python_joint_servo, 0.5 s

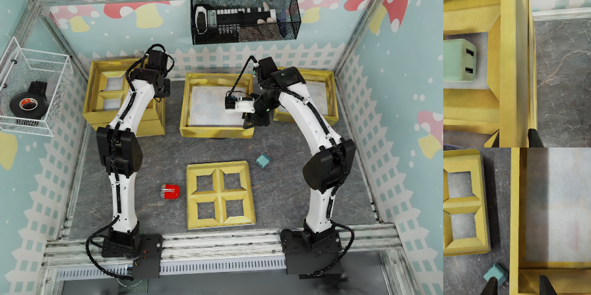R joints 22 114 118 -82 -23 -64, 360 -91 221, 3 43 -90, 100 -4 1, 28. L joints -12 131 125 -56 -18 -8, 553 243 157, 50 22 -84, 8 -98 -21, 14. Camera -121 2 979, 45 -1 -89, -2 -100 0
right.servo_j([0.384, 1.982, 2.053, -1.435, -0.399, -1.120])
right.gripper.move(0.028)
left.servo_j([-0.216, 2.279, 2.189, -0.973, -0.322, -0.133])
left.gripper.move(0.014)

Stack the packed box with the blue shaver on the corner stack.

right.servo_j([0.205, 1.826, 1.822, -1.478, -0.456, -1.437])
left.servo_j([-0.216, 2.277, 2.169, -0.955, -0.317, -0.135])
left.gripper.move(0.013)
